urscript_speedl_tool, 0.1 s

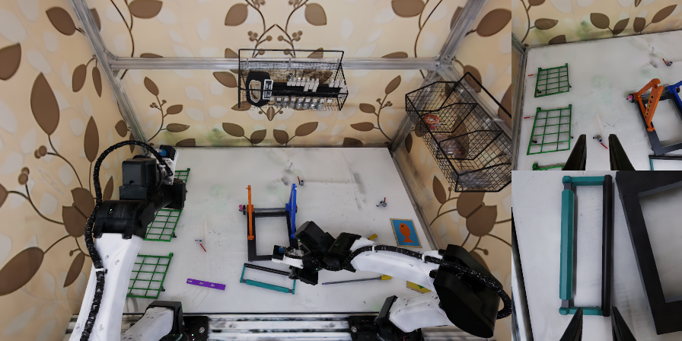R 111 843 281, -47 88 2, 19 8 98, 25. L -210 578 420, 15 66 74, 98 -2 -18, 20. Camera 898, 0 77 63, 100 0 0

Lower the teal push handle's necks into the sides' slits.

speedl(in_tool([-0.002, 0.000, -0.004, -0.02, 0.02, 0.01]), a=5) # right
rq_move(190) # right
speedl(in_tool([0.005, -0.002, 0.001, 0.00, 0.00, 0.00]), a=5) # left
rq_move(199) # left
